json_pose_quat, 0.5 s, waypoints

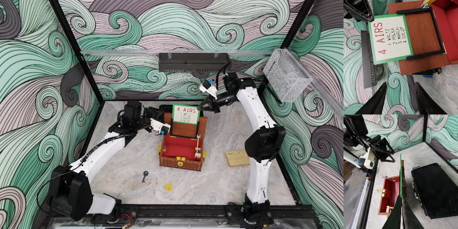R 403 -89 292, -2 88 -47, 94 -15 -31, 3. L 380 101 258, 66 -61 -43, -35 26 -90, 56. Camera -139 40 871, 65 1 -76, 0 -100 0
{"right": {"position": [0.403, -0.089, 0.292], "rotation": [0.424, -0.701, -0.496, -0.288], "gripper": 0.003}, "left": {"position": [0.380, 0.101, 0.258], "rotation": [0.203, -0.358, 0.766, -0.494], "gripper": 0.056}}

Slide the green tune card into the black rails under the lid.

{"right": {"position": [0.395, -0.086, 0.266], "rotation": [0.436, -0.705, -0.489, -0.270], "gripper": 0.000}, "left": {"rotation": [0.202, -0.358, 0.766, -0.494], "gripper": 0.057}}
